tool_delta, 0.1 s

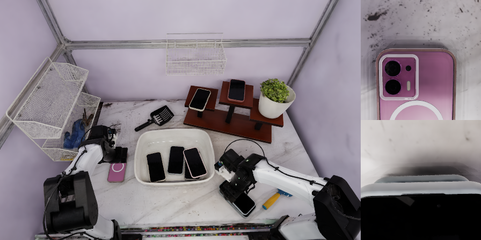R 217 836 301, -4 100 3, 77 1 63, 75. L -297 809 443, 1 94 35, 100 -2 2, 88. Camera 878, 0 77 64, 100 0 0

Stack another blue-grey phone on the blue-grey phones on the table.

R498500501500501499489 L500500500500500500501
